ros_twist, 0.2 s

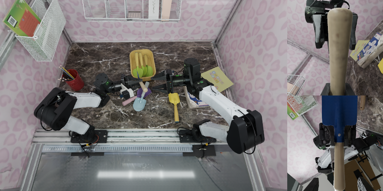R 205 -57 250, 0 99 -17, -49 -15 -86, 52. L 229 12 219, 15 -99 7, -49 -13 -86, 16. Camera -185 -8 877, 46 0 -89, 0 -100 -1

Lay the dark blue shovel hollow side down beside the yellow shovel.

right_twist: {linear: {x: 0.000, y: 0.000, z: 0.000}, angular: {x: 0.00, y: 0.00, z: 0.00}}
right_gripper: {position: 0.052}
left_twist: {linear: {x: -0.002, y: 0.002, z: -0.001}, angular: {x: 0.00, y: 0.01, z: 0.01}}
left_gripper: {position: 0.000}
